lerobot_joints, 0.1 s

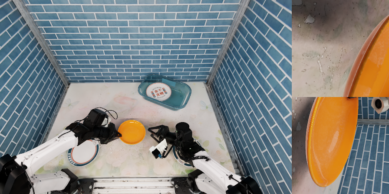R joints 25 54 17 16 -36 -101, 224 -95 165, 44 84 -30, 17 25 95, 48. L joints -32 71 45 -30 24 -62, 222 80 139, 21 -62 -76, 28 -71 65, 4. Camera -130 -62 893, 63 0 -77, -1 -100 0
{"right_j1.pos": 24.6, "right_j2.pos": 53.8, "right_j3.pos": 16.7, "right_j4.pos": 15.9, "right_j5.pos": -36.0, "right_j6.pos": -100.9, "right_grip.pos": 52, "left_j1.pos": -32.4, "left_j2.pos": 70.6, "left_j3.pos": 45.4, "left_j4.pos": -30.2, "left_j5.pos": 24.2, "left_j6.pos": -61.5, "left_grip.pos": 4}

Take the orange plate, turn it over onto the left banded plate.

{"right_j1.pos": 25.1, "right_j2.pos": 53.7, "right_j3.pos": 17.3, "right_j4.pos": 17.7, "right_j5.pos": -35.0, "right_j6.pos": -100.8, "right_grip.pos": 53, "left_j1.pos": -34.6, "left_j2.pos": 68.5, "left_j3.pos": 46.9, "left_j4.pos": -25.2, "left_j5.pos": 17.7, "left_j6.pos": -72.9, "left_grip.pos": 0}
